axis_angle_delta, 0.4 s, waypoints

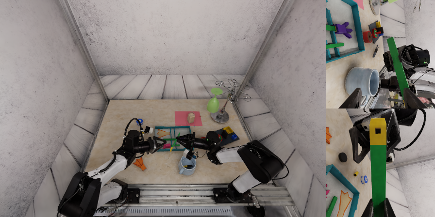R 252 -15 178, 24 97 -3, 26 -4 96, 16. L 228 77 169, 27 -92 -26, -10 -30 95, 54. Camera -144 76 886, 67 0 -74, 0 -100 0

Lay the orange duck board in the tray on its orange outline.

right gripper: 0.0
left position: 0.2 0.5 -3.4; rotation: 0.72 -0.66 -0.21 22.6; gripper: 5.4
